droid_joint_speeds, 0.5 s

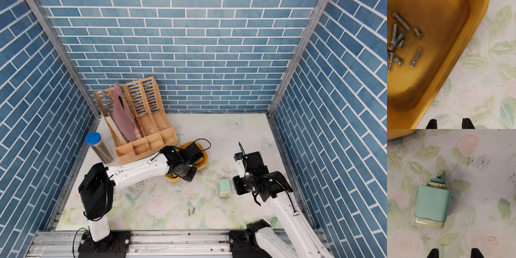R joints 17 50 51 -66 0 0, 189 -251 170, 40 11 -91, 27 -96 0, 30. L joints -55 108 87 -52 -7 -25, 258 -30 115, 27 -17 -95, -50 -87 1, 20. Camera -122 -51 901, 63 -1 -77, -1 -100 1

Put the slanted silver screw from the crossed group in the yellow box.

[0.00, 0.00, 0.00, 0.00, 0.00, 0.00, 0.68, -0.34, -0.03, -0.22, 0.08, -0.07, -0.40, 0.79]
